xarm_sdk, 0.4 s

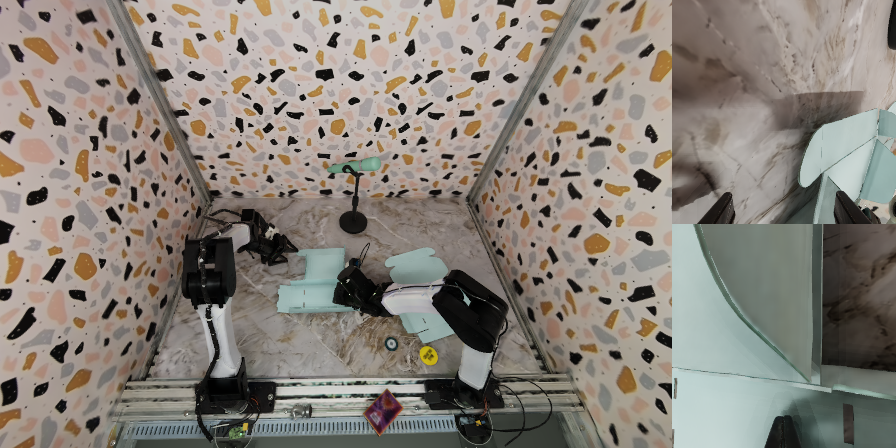R 294 27 16, 49 42 -77, 4 -89 -46, 0. L 429 202 44, 16 -69 -70, 22 -67 71, 55. Camera -129 63 868, 65 -3 -76, -2 -100 2
right.set_servo_cartesian([294.0, 27.3, 15.9, -149.1, -26.6, -12.6])
right.set_gripper_position(0)
left.set_servo_cartesian([429.3, 201.9, 44.2, 134.9, 2.3, 15.6])
left.set_gripper_position(510)

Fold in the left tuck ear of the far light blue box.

right.set_servo_cartesian([284.2, 16.0, 1.6, -152.9, -24.8, -11.0])
left.set_servo_cartesian([441.8, 200.9, 48.1, 130.4, 2.0, 15.6])
left.set_gripper_position(519)
